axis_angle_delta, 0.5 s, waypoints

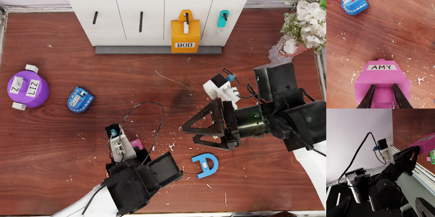R 242 -68 313, -13 95 -30, -14 -31 -94, 90. L 216 88 139, 48 18 -86, 38 -92 1, 24. Camera 159 2 859, 24 -1 -97, -2 -100 1

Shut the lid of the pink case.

right rotation: 0.87 0.24 0.42 0.1; gripper: 9.0
left position: -2.0 -0.9 -3.4; rotation: 0.42 -0.88 0.22 3.6; gripper: 2.2
